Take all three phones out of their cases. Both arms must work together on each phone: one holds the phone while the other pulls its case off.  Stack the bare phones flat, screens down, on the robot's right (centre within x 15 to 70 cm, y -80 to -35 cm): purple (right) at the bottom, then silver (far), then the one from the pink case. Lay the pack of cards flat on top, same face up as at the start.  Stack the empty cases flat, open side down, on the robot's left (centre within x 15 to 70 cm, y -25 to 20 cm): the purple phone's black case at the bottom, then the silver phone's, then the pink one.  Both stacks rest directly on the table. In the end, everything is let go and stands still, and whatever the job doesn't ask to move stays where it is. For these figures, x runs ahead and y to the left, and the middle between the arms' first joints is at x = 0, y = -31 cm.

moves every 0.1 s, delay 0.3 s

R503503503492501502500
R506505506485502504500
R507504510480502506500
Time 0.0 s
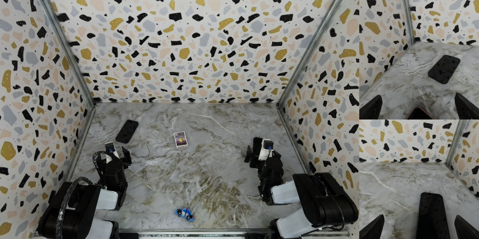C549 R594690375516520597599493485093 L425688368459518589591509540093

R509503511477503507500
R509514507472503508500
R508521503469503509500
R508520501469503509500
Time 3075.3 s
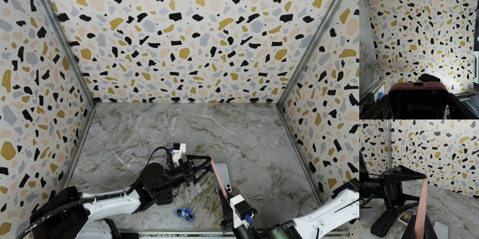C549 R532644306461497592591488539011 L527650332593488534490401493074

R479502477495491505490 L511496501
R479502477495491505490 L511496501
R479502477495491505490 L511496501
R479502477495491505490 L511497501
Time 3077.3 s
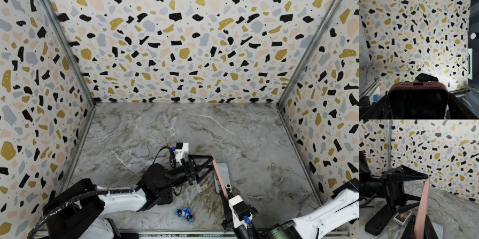C549 R532645306461497592590481538012 L529650333593481531483402490074

R477500476492491512490 L504496497499501497490
R477500476492491512490 L504496497499501497490
R477500476492491512490 L504496497499501497490
R477500476492491512490 L504496497499501497490
R477500476492491512490 L504496497499501497490
R477500476492491512490 L504497497501501492490
R477500476492491512490 L504497497502501488490
R477500476491491513490 L504496497502501488490
R477499476490491516490 L503495497501501492490
R477497476489491518490 L502494497500501495490
R477496476488491520490 L502494497499500496490
R477496476488491520490 L502494497499501496490
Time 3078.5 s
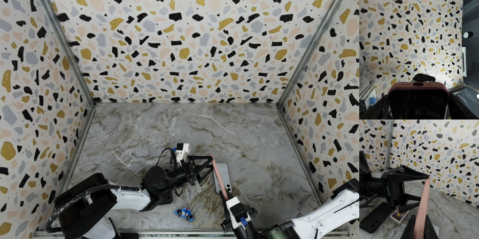C549 R532646306460497592589474537012 L529651333592474530477404488074

R477496476488491520490 L502494497499500496490
R477496476488491520490 L502494497499501496490
R477496476488491520490 L502494497499501496490
R477496476488491520490 L502494497499501496490
R477496476488491520490 L502494497499501496490
R477496476488491520490 L502494497499501496490
R477497476488491520490 L502494497499501496490
R477497476488491520490 L502495497499500496490
R477497476488491520490 L502495497497500502490
R477497477488491520490 L502494497495500507490
R477496477488491520490 L503495497494500512490
R478497477489491517490 L504496498493500515490
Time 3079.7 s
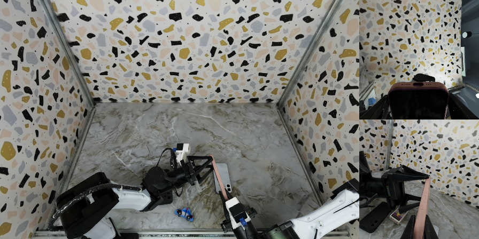C549 R532646306460497592589473537012 L529651333592473530476404487074

R480499478491491514490 L507496499492500517490
R481501479492492511490 L508498500492500518490
R481503480494491507490 L509499501494501514490
R481506479496491503490 L509501501495501509490
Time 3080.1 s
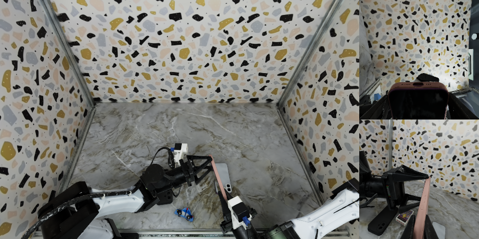C549 R531644306460497592591484539012 L528650332594485532487401492074

R481508479498491500490 L510502501497501506490
R481509479498491499490 L509503501497501504490
R481509479498491498490 L509503501498501504490
R481509479499491498490 L509503501498501503490
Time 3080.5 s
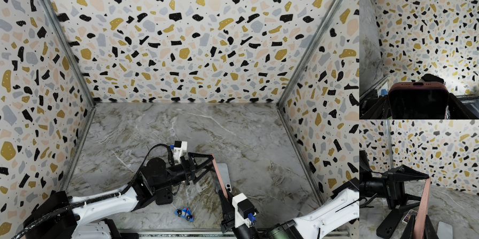C549 R531642306460497592592494539012 L528649332594496533497400496074

R481509479499491498490 L509503501498501503490
R481509479499491498490 L509503501498501503490
R481510479499491498490 L509503501498501503490
R481510479499491498490 L509503501498501503490
R481510479499491498490 L509503501498501503490
R481510479499491498490 L509503501498501503490
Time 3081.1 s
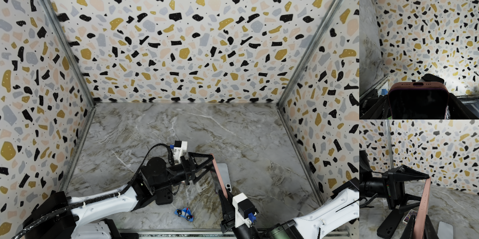C549 R531642306460497592592495540013 L528649332594496533497400496074

R481510479499491498490 L509503501498501503490
R482510479499491498490 L501505496499499501490
R482510480499491498490 L492506492499497498490
R482510480499491498490 L483508488500495496490
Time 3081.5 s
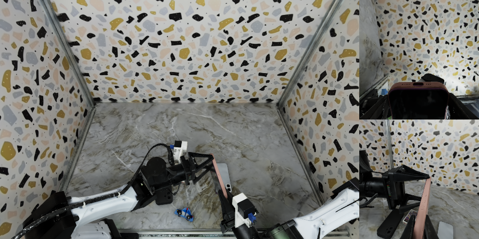C549 R531642306460497592592495540013 L528648332595496532497400496074

R483510481499492498490 L477510485500494494490
R486507485499493499490 L476509486500493496490
R492504491498495500490 L478507488499492497490
R497502496498497501490 L481505491498492498490
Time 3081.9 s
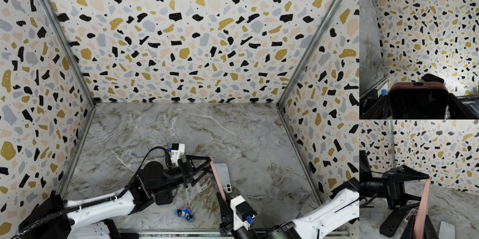C549 R529643303458497590590493542013 L525649330593495535496400495074

R499502500 L486504496498494499490
R500502501 L488505497498495499490
R500501502 L489505496498496499490
R500501502 L489506495498496499490
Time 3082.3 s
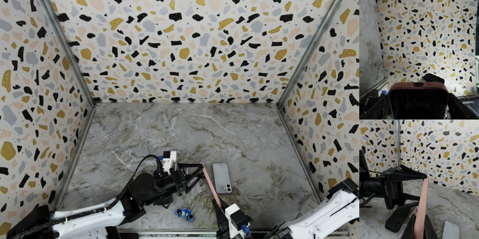C549 R526645300454497589588491546011 L519651325591492541494400494074

L489506495497496499490
R499501501 L489507495497496499490
L488507494497497499490
L490506495498497499490
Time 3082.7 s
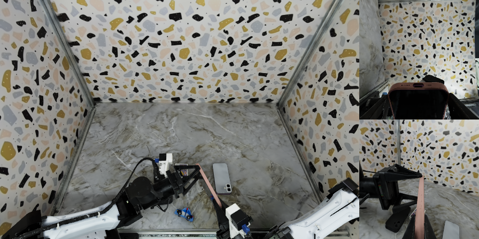C549 R526645300454497589588491546009 L516651324589493545495400494074

R501500502 L492506497
R502500503 L495505498
R502500502 L495504499
R502499502 L496504498
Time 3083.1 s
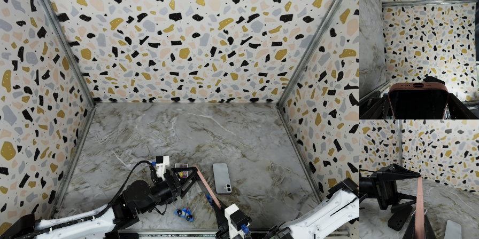C549 R525645299452499588588492548009 L514651323588494548496400495074

R501499501 L496503498
R501498501 L497502498
R502497502 L498501499
R503497502
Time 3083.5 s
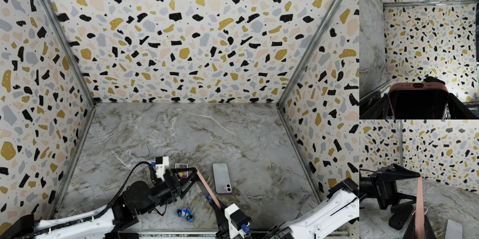C549 R525646299451499587587493549009 L514652323588495548496400496074

R503497502
R503496502501502501492
R503496502501503501492
R503497502501503501492
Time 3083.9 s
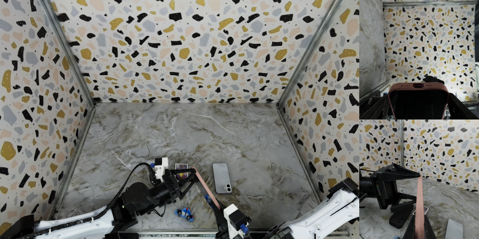C549 R525646299450500587586492550009 L513653322588494548495400496074

R503496502501503502492
R503496502501503502518
R503496502501503502518
R503495502501503502514
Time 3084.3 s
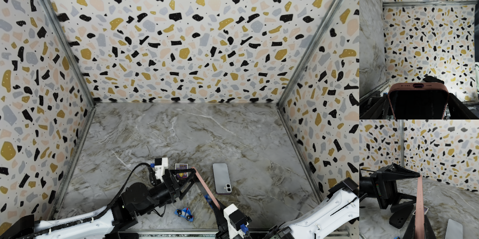C549 R525646299450500587586492550009 L513653322588494548495400496074

R501493501499502506500
R500492500498502508500
R499492500498502507500
R500492500499502507500
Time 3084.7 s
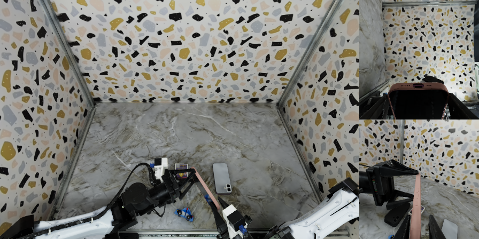C549 R526648299450501587586485549025 L513653322588493548495400496074

R500492500499502506500
R501494500500502504500
R502495501501502503500
R502496501
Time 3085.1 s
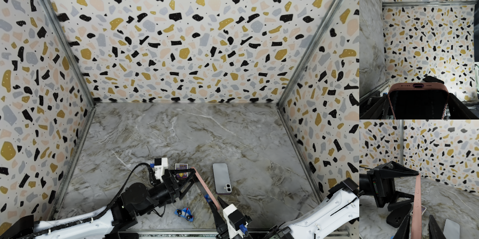C549 R525647299451501587586489549025 L513653322588493548495400496074

R503497501
R503497501502502500500
R503497502502502500500
R503497502502502500500
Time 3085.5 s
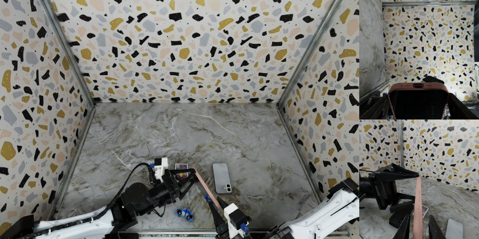C549 R525646299451501587587493549025 L513653322588493548495400496074

R503497501502502500500
R503497502502502500500
R503497502502502500500
R503497501502502500500
R503497502502502500500
R503498502502502500500 L500494500
R503498502502502500500 L499489500
R503498501502502500500 L499484500
R503498501502502500500 L499480499
R503498502502502500500 L499479499
R503498501 L499483499
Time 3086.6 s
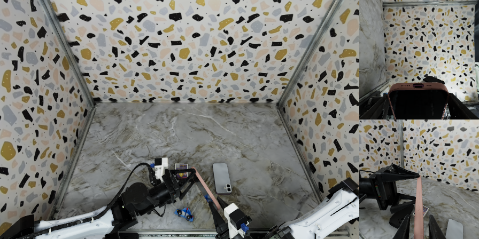C549 R525646299451501587587493549025 L513652322588493548495400496074

R503497501 L500486499
R503497501 L500487499
R503497501 L499491500
R503497501501502502500 L499495500
